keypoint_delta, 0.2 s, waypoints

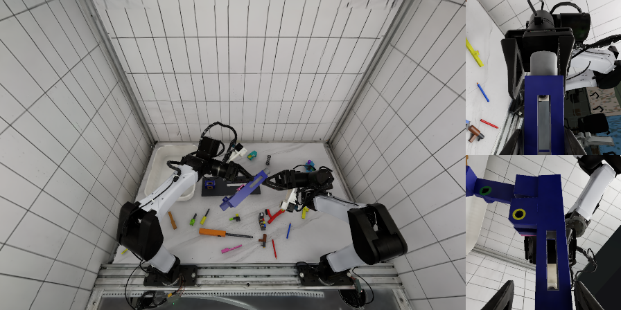R 127 599 380, -99 -6 -9, 9 -90 -42, 52. L 60 583 380, 94 23 -24, 11 -89 -45, 32. Camera 893, 0 76 65, 100 0 0

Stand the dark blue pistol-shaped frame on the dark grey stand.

R493494498501492507501502505 L500500500497528514503472486
